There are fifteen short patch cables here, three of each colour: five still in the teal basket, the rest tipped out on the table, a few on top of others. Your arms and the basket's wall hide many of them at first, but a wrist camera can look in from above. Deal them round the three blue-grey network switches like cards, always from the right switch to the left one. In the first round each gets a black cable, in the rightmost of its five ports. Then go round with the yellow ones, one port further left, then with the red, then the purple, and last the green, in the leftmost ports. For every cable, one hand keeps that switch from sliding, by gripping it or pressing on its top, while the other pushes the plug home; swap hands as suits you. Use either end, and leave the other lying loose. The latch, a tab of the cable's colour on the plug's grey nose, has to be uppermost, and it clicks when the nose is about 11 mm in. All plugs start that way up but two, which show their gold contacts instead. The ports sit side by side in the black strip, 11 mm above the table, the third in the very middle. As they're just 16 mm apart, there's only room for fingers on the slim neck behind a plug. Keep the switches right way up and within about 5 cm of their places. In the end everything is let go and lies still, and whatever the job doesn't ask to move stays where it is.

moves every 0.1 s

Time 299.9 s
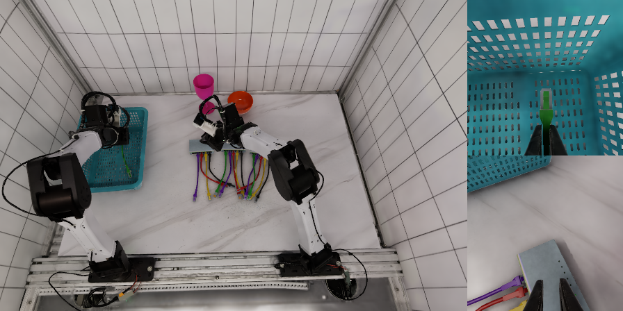C561 R470711387427564524532501595014 L392710392498583556600499504006

R499502502501501500500 L500390504507499501495
R499505502 L508404496507497501495
R499509502 L516415490508495501495
R500514501 L536440471507495501495
R501519500 L550455459507494501495
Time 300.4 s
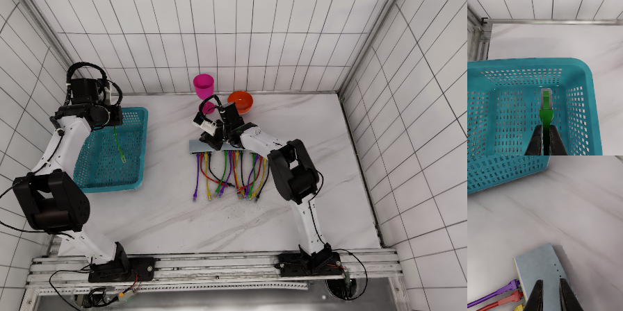C561 R469711388426562526532499595015 L399681390496579561600500506006

R502522498 L560469447506494501495
R502523498 L562478442505492500495
R502521498 L559483443506491500495
R502520499 L556485444506489500495
R501520499 L557485448509489499495
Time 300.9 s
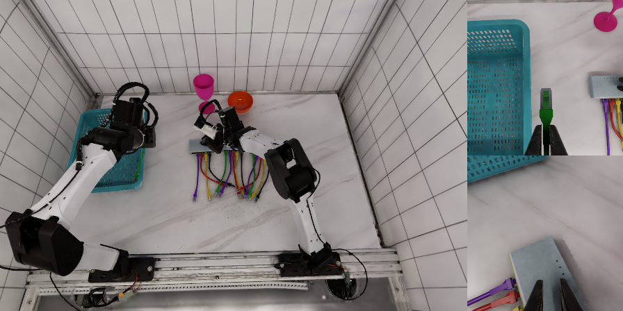C561 R470717388426563525532500595015 L430678367495580560600503505006

R501520499 L557485452511488497495
R502520498 L561499455512489494495
R502521497 L564511458512490492495
R502518497498500500500 L557534467510494492495
R502516497 L552548479510497492495
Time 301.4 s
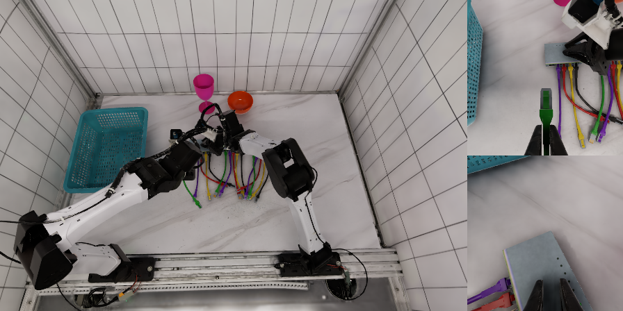C561 R469720388426562526532499595015 L460688346497578563600502503006

R502515497497500499500 L531557503509498494495
R502515495496500499500 L518555521508498494495
R502515494496500498500 L507542539509497494495
R503515495496500498500 L503533549509497493495
R503515495496500498500 L502524547508498494495
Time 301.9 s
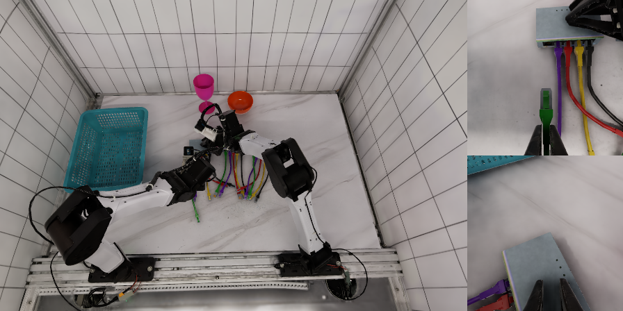C561 R469720388426561526532499595015 L462715352492578562600505507006

R503515495496500498500 L501520539506499496495
R502515494496500498500 L503509527506501496495
R503514495496500498500 L505500518506501497495
R504514495496501498500 L506492513506501496495
R504514496497501497500 L505490510505501496495
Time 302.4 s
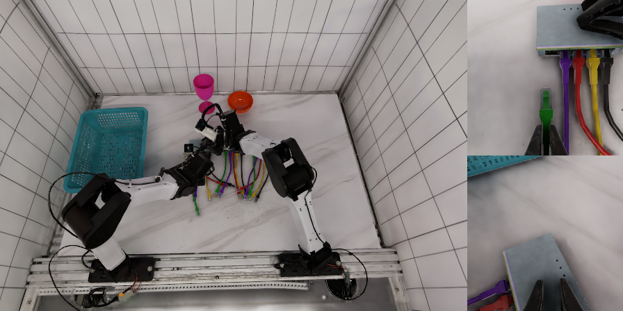C561 R469720388424560525532500595015 L461722358492578562600504508006

R504514496497501497500 L504491509505501497495
R504513496497501497500 L503491508504501497495
R504513496497501497500 L503491508504501497495
R504513496497501497500 L502491508504500498495
R504513496497501497500 L502492506504500498495
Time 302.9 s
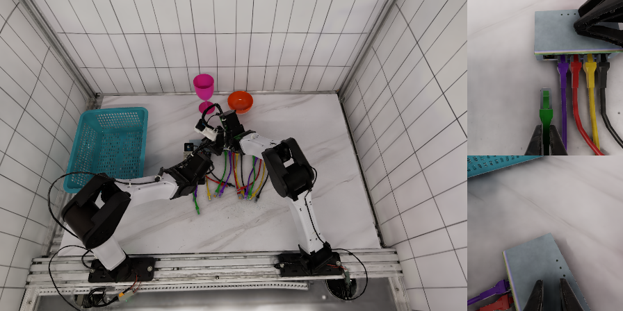C561 R469720388424560525532500595015 L461721359493577563600503507006

R504513496497501497500 L502493505503500498495
R504513496497501497500 L501494503
R504513496497501497500 L500495502
R504513496497501497500 L499496500
R504513496497501497500 L499496500
